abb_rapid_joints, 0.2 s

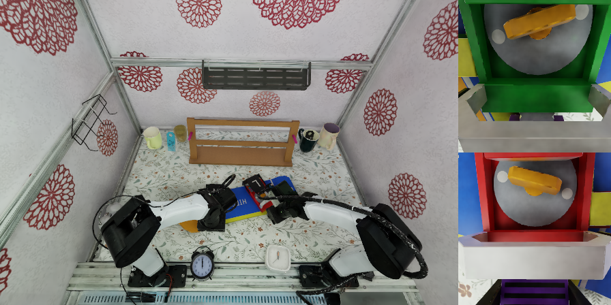R joints 35 84 37 -26 1 7, 235 -143 28, 30 17 -94, 47 -88 -1, 54. L joints -49 90 48 -46 -3 -48, 171 117 34, 8 -1 -100, -3 -100 1, 54. Camera -140 60 876, 64 -1 -77, 0 -100 1
T_ROB_R: MoveAbsJ [35.0,83.6,37.4,-25.7,0.6,7.1], vmax, fine, tool0;
T_ROB_R: g_MoveTo 53.8;
T_ROB_L: MoveAbsJ [-49.1,90.0,48.1,-45.6,-2.8,-48.4], vmax, fine, tool0;
T_ROB_L: g_MoveTo 53.7;

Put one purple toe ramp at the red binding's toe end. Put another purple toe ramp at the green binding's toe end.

T_ROB_R: g_MoveTo 28.9;
T_ROB_L: MoveAbsJ [-48.5,90.7,48.3,-45.3,-2.8,-47.8], vmax, fine, tool0;
T_ROB_L: g_MoveTo 29.1;
